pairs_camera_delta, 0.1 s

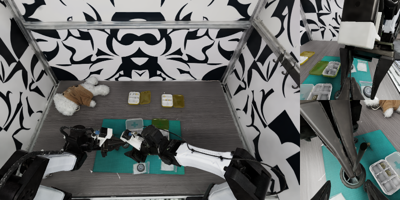R -91 215 794, -76 18 63, 33 -73 60, 54. L -117 185 775, 99 -2 12, 10 78 -62, 1. Camera 892, 2 -62 -79

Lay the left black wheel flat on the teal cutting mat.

R: position x=-13 y=-18 z=-6 rotation rx=+1.3 ry=+0.0 rz=+3.1 | L: position x=+0 y=+0 z=+1 rotation rx=+0.1 ry=-0.3 rz=-0.2 grip=-1
